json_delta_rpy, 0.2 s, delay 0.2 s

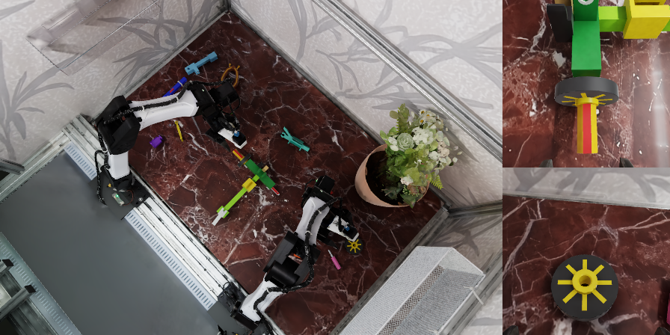R 407 -358 42, 10 -86 -50, -99 -12 0, 84. L 356 119 82, -3 -62 -78, -100 -3 7, 40. Camera 179 -152 1166, 15 15 -98, 71 -70 0

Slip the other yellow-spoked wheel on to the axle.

{"right": {"position": {"x": -0.1, "y": 0.1, "z": -0.4}, "rotation": {"roll": 0.1, "pitch": 0.1, "yaw": -0.1}, "grip": 0.90}, "left": {"position": {"x": 0.8, "y": 0.2, "z": 0.4}, "rotation": {"roll": 0.2, "pitch": -0.2, "yaw": 0.2}, "grip": 0.44}}
